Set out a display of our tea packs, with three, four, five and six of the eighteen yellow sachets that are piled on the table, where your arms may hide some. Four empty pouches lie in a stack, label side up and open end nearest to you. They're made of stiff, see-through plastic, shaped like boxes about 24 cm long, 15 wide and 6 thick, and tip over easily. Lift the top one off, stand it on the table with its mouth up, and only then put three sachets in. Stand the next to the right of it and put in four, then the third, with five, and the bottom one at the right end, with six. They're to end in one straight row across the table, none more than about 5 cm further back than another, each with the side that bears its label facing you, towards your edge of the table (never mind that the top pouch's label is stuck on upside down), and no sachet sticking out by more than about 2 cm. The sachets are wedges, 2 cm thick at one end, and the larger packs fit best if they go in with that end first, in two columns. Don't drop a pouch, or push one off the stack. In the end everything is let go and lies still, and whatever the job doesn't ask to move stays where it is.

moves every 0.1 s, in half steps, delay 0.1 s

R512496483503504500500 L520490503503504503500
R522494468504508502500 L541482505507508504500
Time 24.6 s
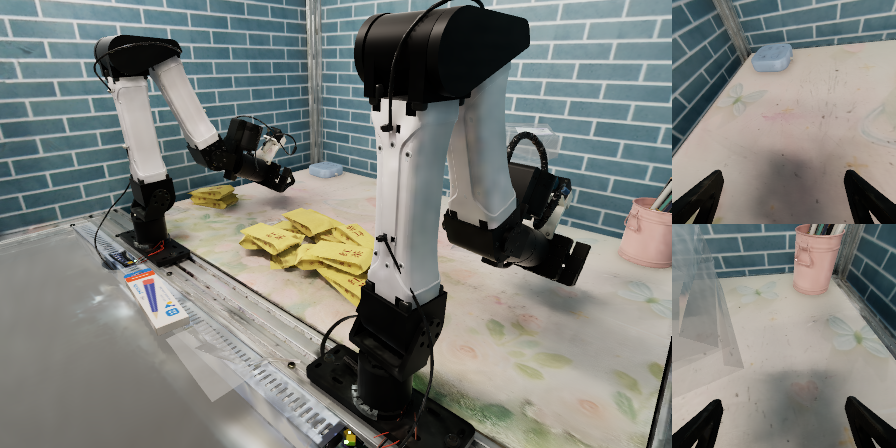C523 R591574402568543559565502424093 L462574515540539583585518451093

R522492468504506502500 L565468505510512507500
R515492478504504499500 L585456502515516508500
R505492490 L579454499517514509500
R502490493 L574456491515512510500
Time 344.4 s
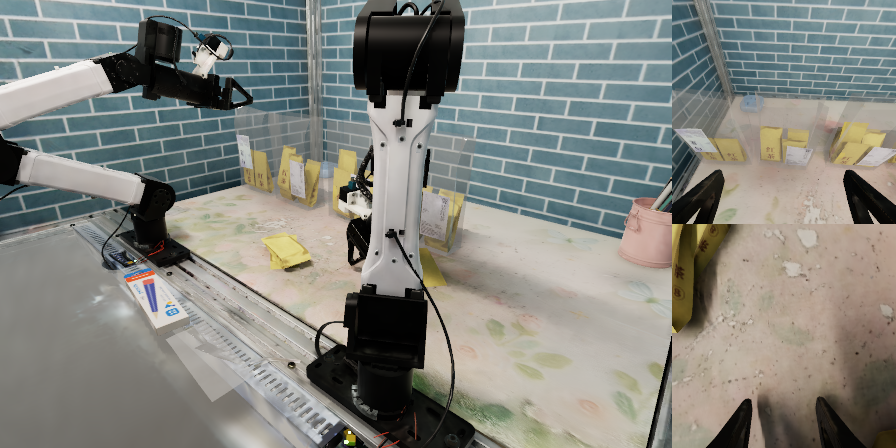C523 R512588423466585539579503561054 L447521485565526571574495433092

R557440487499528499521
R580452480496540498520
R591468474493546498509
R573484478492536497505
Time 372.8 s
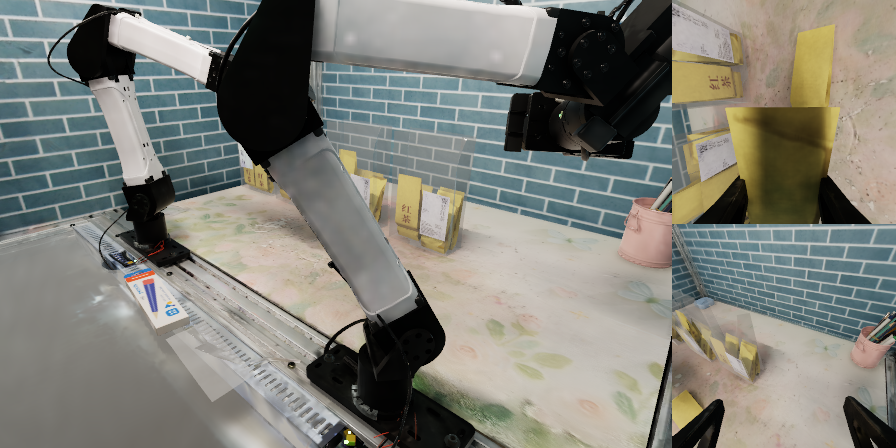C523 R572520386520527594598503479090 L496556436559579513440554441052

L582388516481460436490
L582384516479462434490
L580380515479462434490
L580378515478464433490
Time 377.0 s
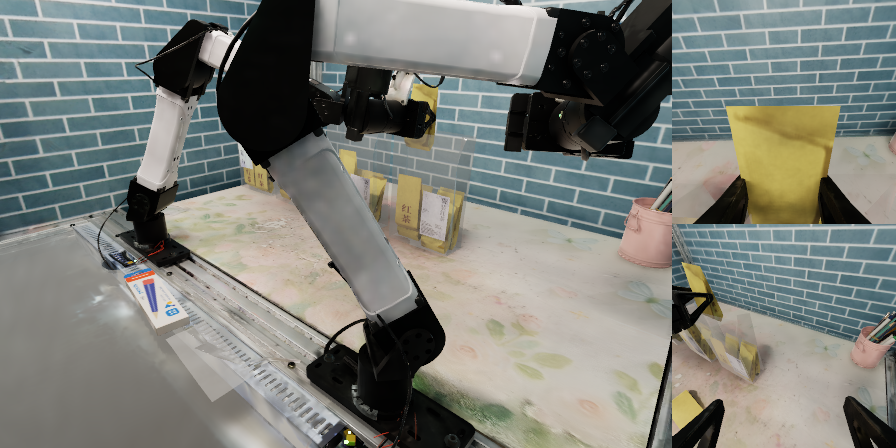C523 R572520386520527594598503479090 L545526455568509573573503432051

hold
hold
hold
hold
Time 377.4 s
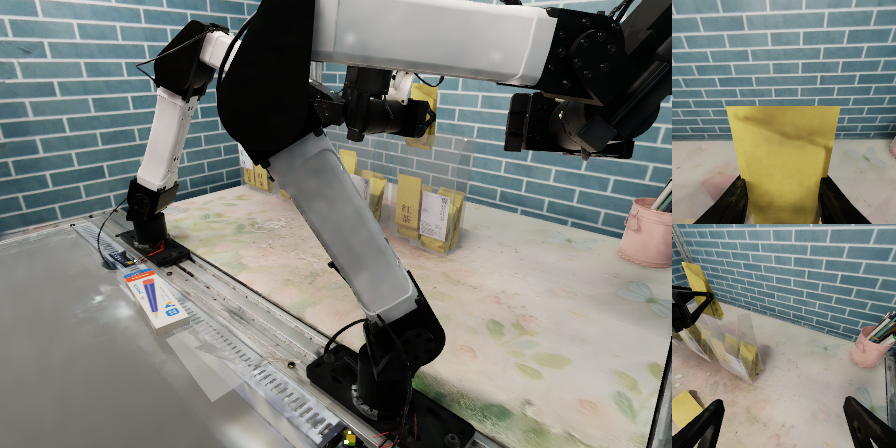C523 R572520386520527594598503479090 L545525455567508573574502432051

hold
hold
L500502500500500500531
L500502500500500500531
L500502500500500500521
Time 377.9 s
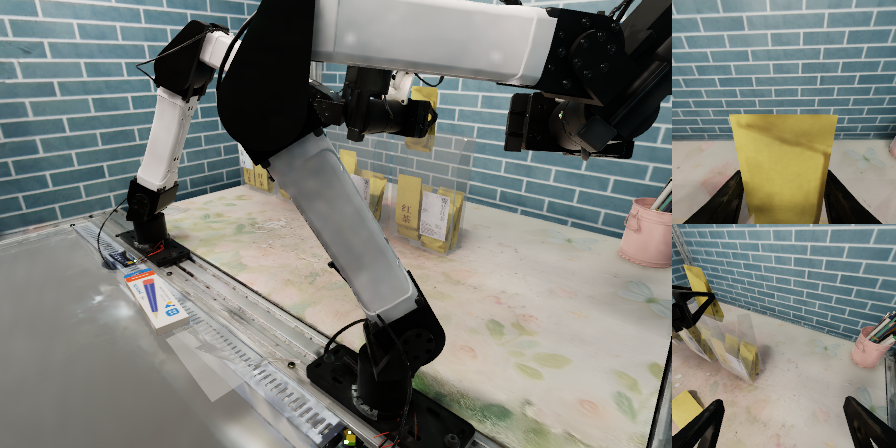C523 R572520386520527594598503479090 L545525455567508573574502432081

hold
hold
hold
L495482491
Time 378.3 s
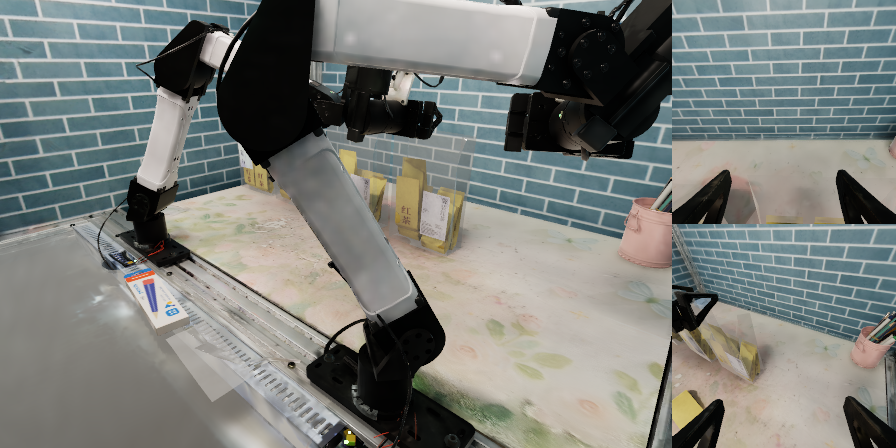C523 R572520386520527594598503479090 L545526455567508573574502432081

L488462484
L480456470503508511500
L474448458505516520500
L469448447506524530500
L468452445506530533500
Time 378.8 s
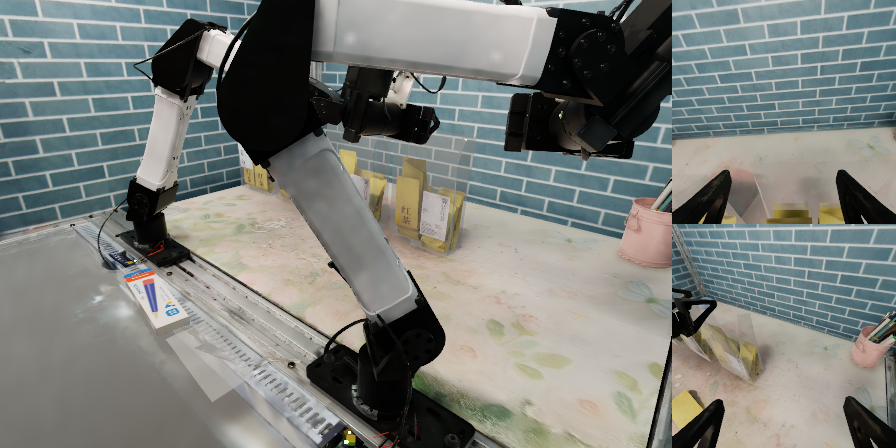C523 R572520386520527594598503479090 L543527453568513572572509431081

L469470450507534537500
L470492451507534543500
L470508451509536547500
L468516448507538548500
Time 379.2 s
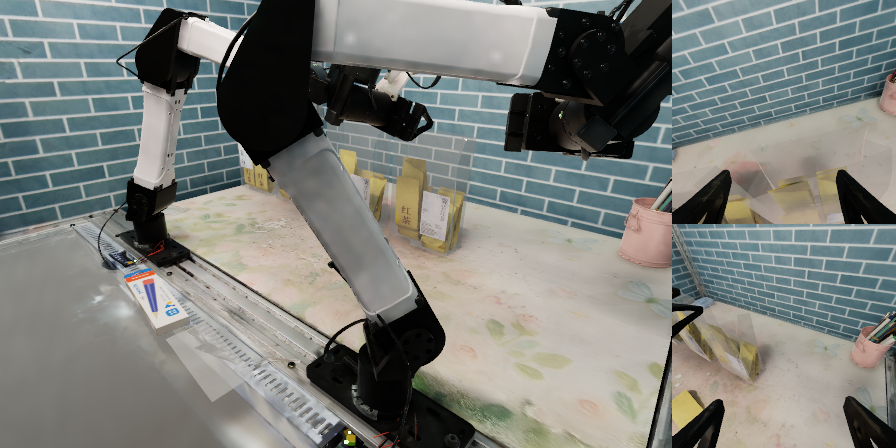C523 R572520386520527594598503479090 L539527446573526563557525422081

L465514448506540547500
L463508449504540545500
L463508452503538544500
L465510451503538544500
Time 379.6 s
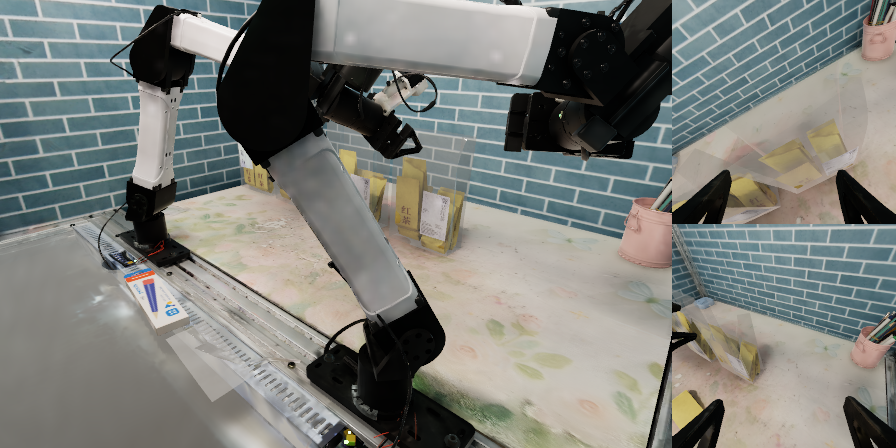C523 R572520386520527594598503479090 L535534441574542553539538416081

L463514452502540542500
L463516455500540544500
L464520457500540544500
L466520458497540544500
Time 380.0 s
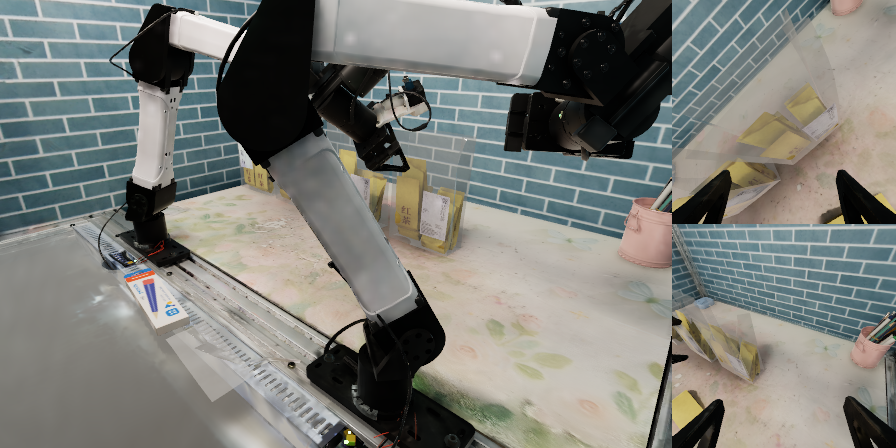C523 R572520386520527594598503479090 L531542436569560540512545411081

L467532462499538545505
L467546465499538548505
L466558466499538551500
L464562471497538552500
